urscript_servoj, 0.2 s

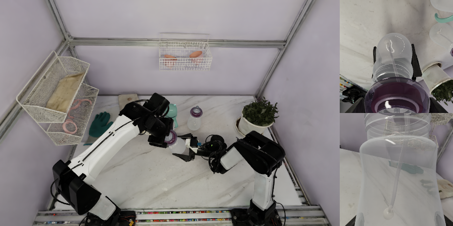R joints 32 113 33 80 -46 -19, 284 24 128, 20 98 -1, 93 -19 32, 78. L joints -38 86 92 -70 11 -111, 257 68 247, 22 -41 -89, 90 -26 34, 68. Camera -143 82 870, 65 -3 -76, -2 -100 2
servoj([0.5608, 1.9719, 0.5691, 1.4028, -0.7961, -0.3230]) # right
rq_move(41) # right
servoj([-0.6557, 1.5074, 1.6036, -1.2141, 0.1914, -1.9332]) # left
rq_move(70) # left

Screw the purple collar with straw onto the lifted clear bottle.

rq_move(153) # right
servoj([-0.6652, 1.5127, 1.5624, -1.1797, 0.1600, -1.9202]) # left
rq_move(181) # left
